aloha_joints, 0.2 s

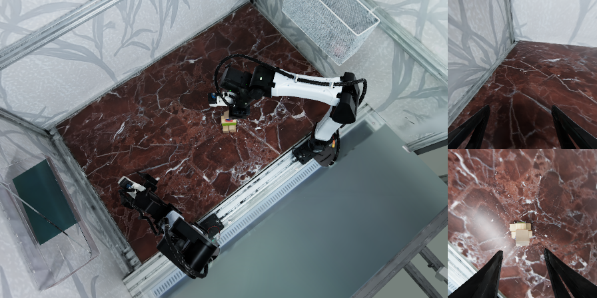R joints 37 94 84 -60 -4 -17, 292 -75 169, 23 25 -94, 80 -59 4, 61. L joints 17 77 7 47 0 0, 312 395 70, 88 26 -40, 29 -96 0, 92. Camera -10 188 1064, 21 -16 -96, -60 -80 0
[0.297, 1.343, 0.123, 0.824, -0.006, 0.004, 1.00, 0.645, 1.636, 1.464, -1.053, -0.061, -0.291, 0.66]

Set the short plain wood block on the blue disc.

[0.297, 1.343, 0.123, 0.824, -0.006, 0.004, 1.00, 0.641, 1.434, 1.344, -1.055, -0.067, -0.293, 0.67]
